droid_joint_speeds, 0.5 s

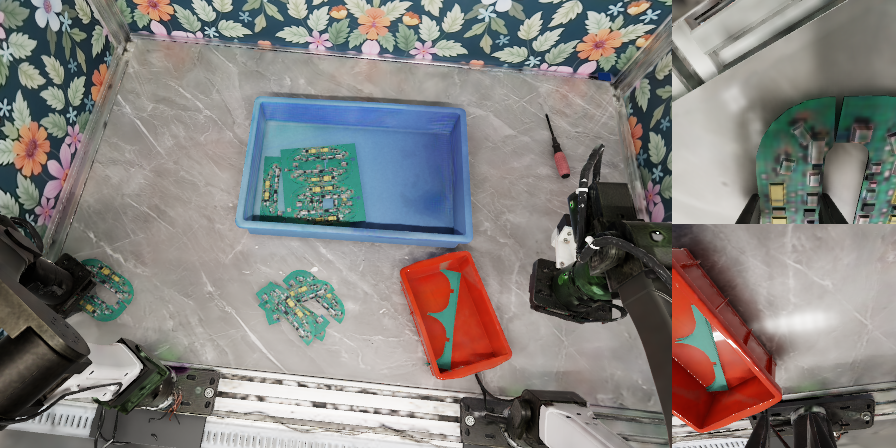R joints 3 68 62 -83 -1 13, 170 -293 154, -1 1 -100, -17 -99 0, 18. L joints 52 84 40 -44 1 -10, 133 476 13, 1 1 -100, 88 -47 0, 32. Camera -10 16 824, 38 2 -92, 10 -99 2

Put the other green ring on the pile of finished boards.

[0.00, 0.00, 0.00, 0.00, 0.00, 0.00, 0.81, 0.00, -0.09, 0.13, -0.23, 0.01, 0.00, 0.77]
